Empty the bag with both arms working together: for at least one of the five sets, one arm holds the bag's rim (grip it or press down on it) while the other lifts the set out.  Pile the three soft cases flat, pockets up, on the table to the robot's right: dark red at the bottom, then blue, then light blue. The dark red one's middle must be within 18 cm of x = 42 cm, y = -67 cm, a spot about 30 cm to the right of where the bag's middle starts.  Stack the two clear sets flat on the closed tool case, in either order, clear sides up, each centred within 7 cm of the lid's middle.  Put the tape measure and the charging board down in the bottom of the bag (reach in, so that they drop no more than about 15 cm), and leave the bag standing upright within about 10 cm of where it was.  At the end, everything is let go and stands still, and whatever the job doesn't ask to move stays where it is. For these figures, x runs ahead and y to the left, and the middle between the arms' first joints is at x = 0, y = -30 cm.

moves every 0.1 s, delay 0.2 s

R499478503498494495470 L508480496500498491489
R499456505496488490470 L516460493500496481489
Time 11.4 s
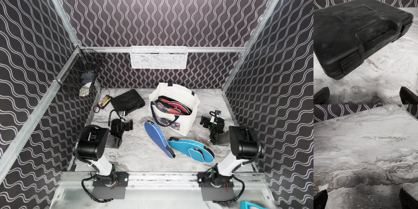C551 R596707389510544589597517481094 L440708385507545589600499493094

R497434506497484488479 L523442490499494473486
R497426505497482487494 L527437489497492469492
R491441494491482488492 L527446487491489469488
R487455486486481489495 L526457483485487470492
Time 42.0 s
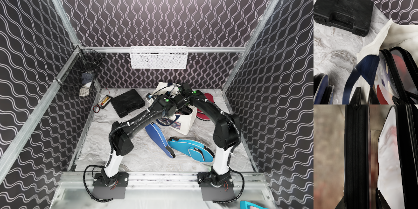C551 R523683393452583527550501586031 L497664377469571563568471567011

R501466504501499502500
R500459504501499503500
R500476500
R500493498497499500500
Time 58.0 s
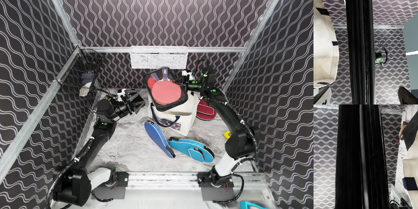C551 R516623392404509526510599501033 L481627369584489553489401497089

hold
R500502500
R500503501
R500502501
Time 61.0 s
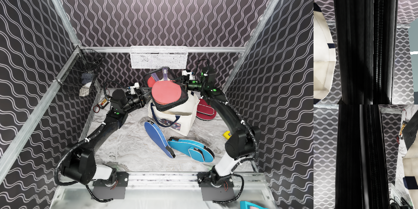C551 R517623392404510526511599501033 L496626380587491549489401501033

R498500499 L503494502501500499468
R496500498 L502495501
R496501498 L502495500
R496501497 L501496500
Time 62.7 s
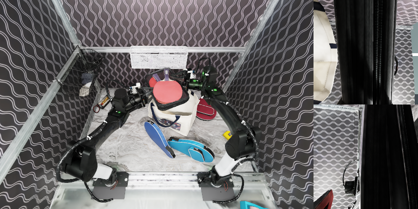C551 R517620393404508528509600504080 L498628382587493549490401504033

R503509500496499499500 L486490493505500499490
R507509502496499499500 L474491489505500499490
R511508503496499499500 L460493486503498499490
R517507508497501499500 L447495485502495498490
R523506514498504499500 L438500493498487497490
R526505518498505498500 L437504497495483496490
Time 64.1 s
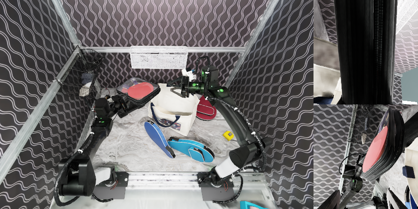C551 R513617376407524527530592524060 L458644388554506584475406523033

R501548475511508462500 L450522527499472494490
R503547476512507461500 L450523529501472496490
R506548481514506461500 L457520531506476501490
R509548485515506462500 L463516532510479507490
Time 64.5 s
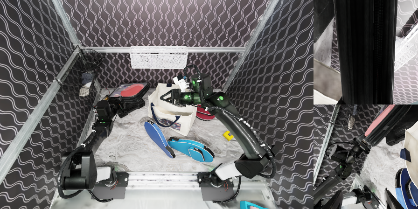C551 R505622358414543529552576539055 L444660396529519594463412529033

R510552493516506462500 L479511533514486516490
R509555497517505461500 L492507533516492523490
R508565505517505460500 L506502530517498528490
R507575511516505458500 L515508527513501531490
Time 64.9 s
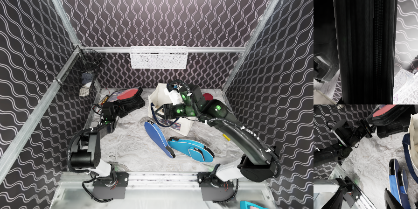C551 R500627345425557533565553555055 L434679405507528596465411529033

R507585520515506458500 L514512521511502525490
R506590525514505458500 L512515515510503518490
R510572527510506467500 L507517508508503510490
R513548527508507476500 L504520504506502505490
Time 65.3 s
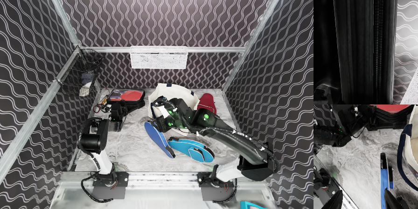C551 R497641339441569541572524565055 L437688413500523597492403523033

R515527525506508485500 L503515500503502502490
R514521522504507488500 L503511498
R513523519503507488500 L503509496499503501490
R513523518502506488500 L503508496498503501490
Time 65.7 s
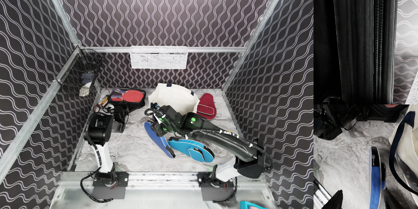C551 R497650341451575545575510566055 L438692415499516599497401516033

R512523516501506489500 L503508496498503501490
R510520511500504491500 L503508496498503501490
R509513506500503494500 L503508496
R506505502500501497500 L502508496
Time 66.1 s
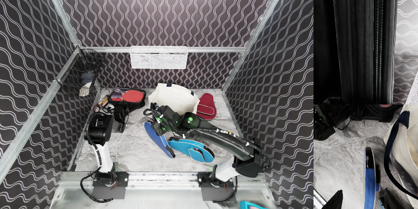C551 R498654345457576548577503563055 L438692415499516599498401516033

R503501500 L502507496
L502507497
L502507498
L502506499
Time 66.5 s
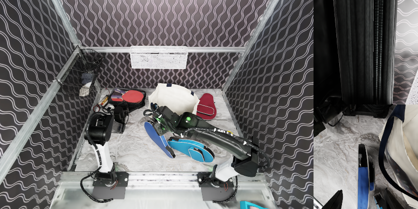C551 R500656346461578550578500562055 L438692415500515599499401515033

L502506499
L502506499
L502506499
R500498499 L502506499
R500498499 L502506499
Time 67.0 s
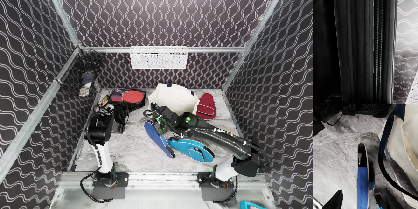C551 R500656346462578549578499562055 L438693415500515599499401515033

R500498499 L501506499
R500498499 L501506499
R500498499 L501505499
R499498499 L501505499
R499498499 L501505499
R500498499 L501505499
L501505499
L501505499
L501505499
L501505499
L501505499
L501505499
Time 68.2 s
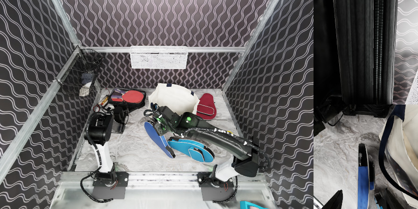C551 R500656346461578549578500562055 L438693415500515599499401515033

R496514503498500500495 L501505499495500500540
R492528506496500501495 L501504498491500501540
R490535509495500501500 L499502498490499502538
R487539511496500502500 L496513496483498502508
R482539512498500503500 L493513493481497503500
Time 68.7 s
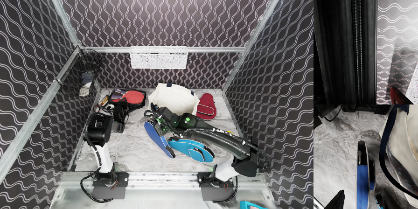C551 R500661346462580547578501562050 L440691415503516599499401516071

R480542512499499503500 L491512483476496505500
R480542512 L487509474473495507500
R483527510501499503500 L483504464476495507500
R486513509502500503500 L481502459479494507500
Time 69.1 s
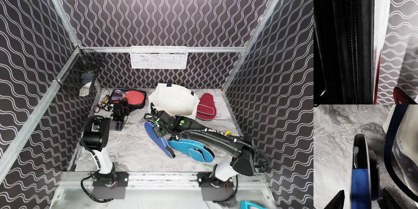C551 R499673348462581544579503562050 L441693412506533594501405533077

R489503507502500503500 L480502463485494507500
R491503506502500502460 L480498469491495509500
R493505504501500501460 L479493476496496510500
R494506504501500500470 L478486482500497511500
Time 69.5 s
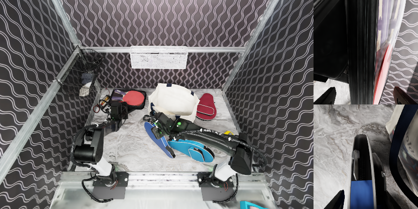C551 R496677349460580545579504562040 L441693401507550586502414550077

R496507503500500499488 L477481487503497511500
R497506502500500499490 L478480491504496511500
R498505502500500499490 L480483493504496510500
R498504501500500499490 L480484495504496510500
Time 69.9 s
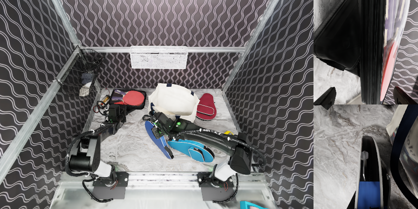C551 R495677350460580545578505562011 L440692394508554584506416554077

R499504501 L480484495504496509500
R499504501 L479483495504495509500
R500504501 L480483496505495509500
R500504500 L481485498505495509500
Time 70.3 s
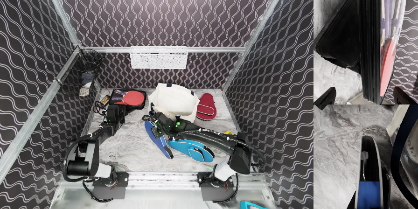C551 R495677350460579545578505562011 L439690392508554584510416553077

R500504500 L482488500504495508500
R500504500 L482488501504494507500
R501504500 L483488502504494507500
R501504500 L483487502504494507500
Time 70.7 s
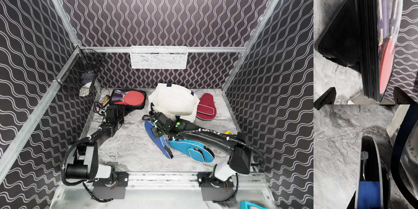C551 R495677350459579546578505562011 L439689391508554584512416553077

R501504500 L484488502504494506500
R501504500 L487491502503494505500
R501504500 L491495502502496503500
R501503500 L495497502501497502500
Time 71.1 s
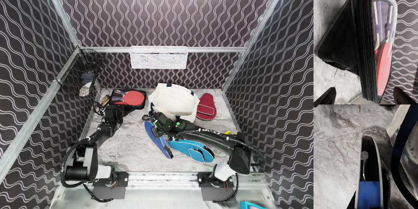C551 R495677350459579546578504562011 L436687391504552585514415551077

R501503499 L498497502
R501504499 L499497502
R501504499 L501497502
R501504500 L502497502
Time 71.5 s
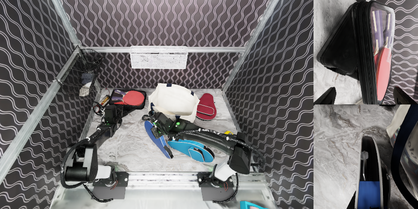C551 R495677350459579546578504562011 L434687391499552585514415551077

R501504500 L502497502
R501504499 L502497502
R501503499 L502498502
R501504499 L501498501
R502504500 L501498501
R502504499 L502498501
R502504499 L502498501
R501504499
R502504499
R502503499
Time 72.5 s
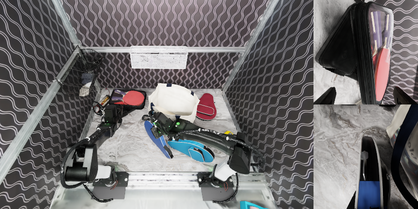C551 R495677350459579546578504562011 L434686391499551586514415551077

R501489497 L489496486502505510506
R501474495 L477492471503509520506
R501458492502500498490 L465498467501513530507
R503443488505500498490 L462509470498515536500
R503431486510500499490 L463530482491518538506
